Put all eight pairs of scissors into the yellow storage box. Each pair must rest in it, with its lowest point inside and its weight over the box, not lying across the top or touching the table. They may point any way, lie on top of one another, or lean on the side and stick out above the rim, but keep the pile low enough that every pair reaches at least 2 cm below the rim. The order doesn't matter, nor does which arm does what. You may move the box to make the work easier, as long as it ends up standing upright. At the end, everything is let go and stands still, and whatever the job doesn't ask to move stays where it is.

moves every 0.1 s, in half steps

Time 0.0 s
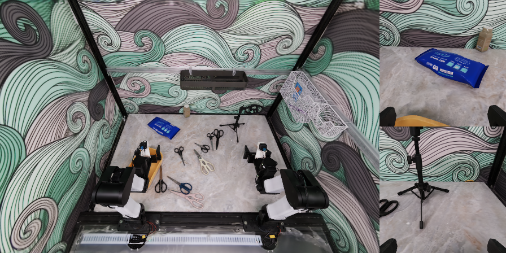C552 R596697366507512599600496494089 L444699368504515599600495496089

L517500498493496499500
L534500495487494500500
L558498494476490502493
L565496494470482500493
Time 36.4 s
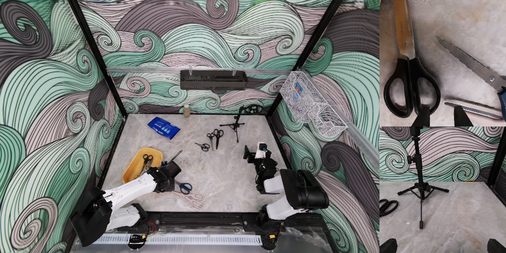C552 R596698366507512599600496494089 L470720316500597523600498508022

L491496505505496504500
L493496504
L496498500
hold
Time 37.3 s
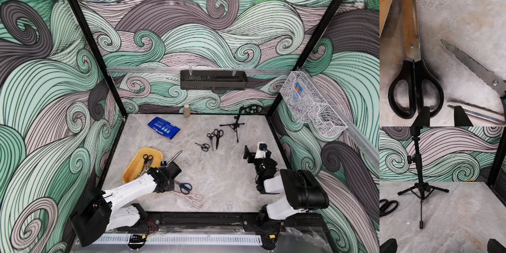C552 R596698366507512599600496494089 L469720316498597526599499510022

L505526504
L505534504
L504536503
L504530503
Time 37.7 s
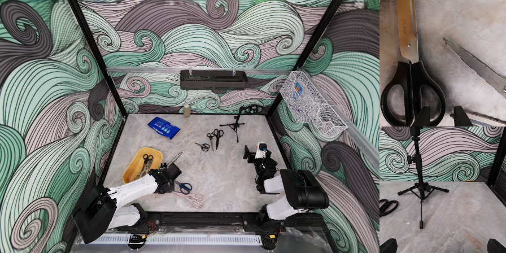C552 R596698366507512599600496494089 L469725316497597525599500511022

L505524504
L505518504
L503516501
L499516498498500501495
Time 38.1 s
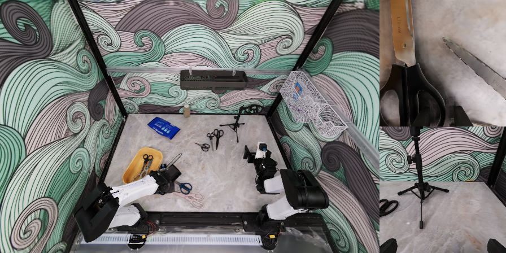C552 R596698366507512599600496494089 L469727316498596526599499511021

L497518495498500501495
L499516494498500501493
L498516492
L500516491496500500492
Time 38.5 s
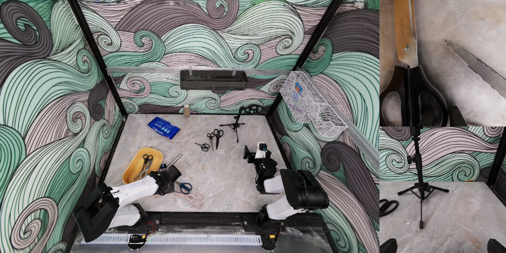C552 R596698366507512599600496494089 L468727317497596528599500511012

L500516491495500498493
L501516490493502499494
L501516490493502499495
L501516490493502499495
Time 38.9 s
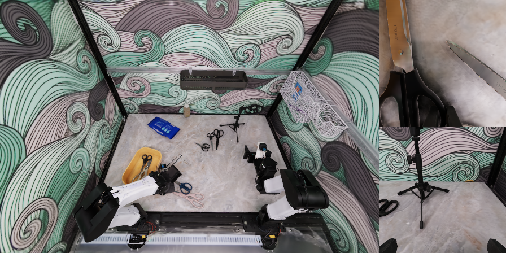C552 R596698366507512599600496494089 L468727317496596529599500512007

L501516490492502498495
L501516490493502499505
L500500484489500501500
L500484479487500505500
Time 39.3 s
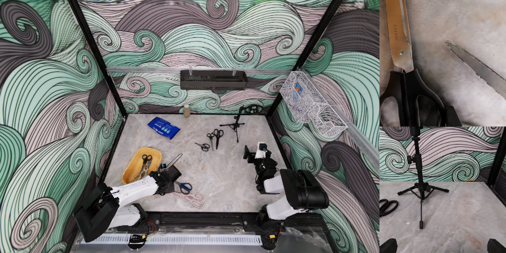C552 R596698366507512599600496494089 L468727317496596528599500512007

L508454477487498505500
L519424476488498504500
L536402487497500499500
L545394494502500495500
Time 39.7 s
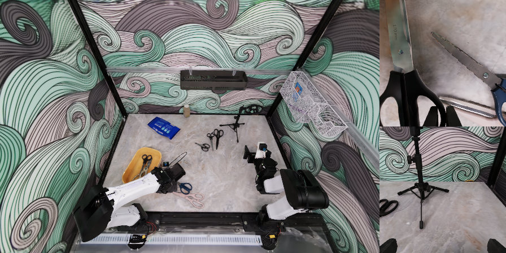C552 R596698366507512599600496494089 L473717315497597526600500510007

L527426495
L506458494
L491484491
L494488494
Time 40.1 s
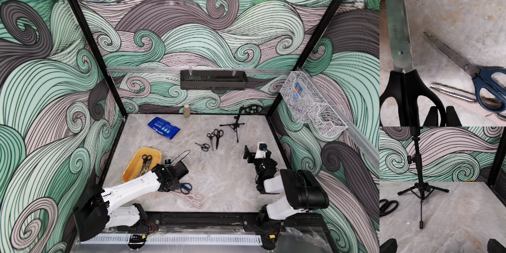C552 R596698366507512599600496494089 L476711314497597525599500511007

L499486498
L503486501
L504486503
L505488504
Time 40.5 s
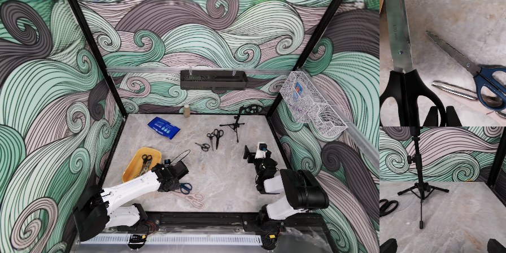C552 R596698366507512599600496494089 L475710314497597525599500511007

L504494503
hold
hold
hold
L498482501
